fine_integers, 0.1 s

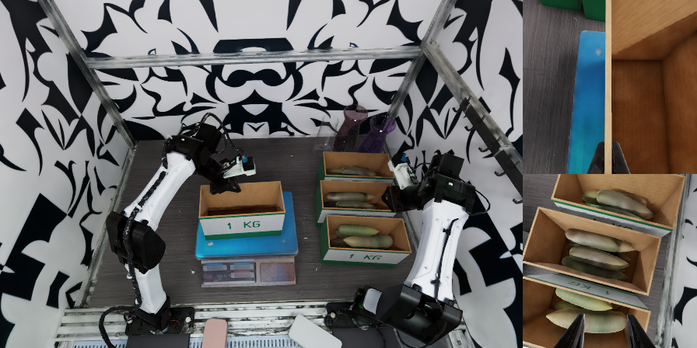R 267 -386 271, 49 9 -87, 17 -98 0, 35. L 337 63 231, -1 -54 -84, -100 -6 5, 4. Camera -117 -9 959, 57 -1 -82, -3 -100 -1
26661,-38595,27126,-29802,-2626,-7990,3533,33711,6305,23070,19532,-18132,5209,397

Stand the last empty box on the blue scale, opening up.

26664,-38583,27128,-29794,-2626,-7993,3618,34018,5932,22836,18923,-18705,5982,0
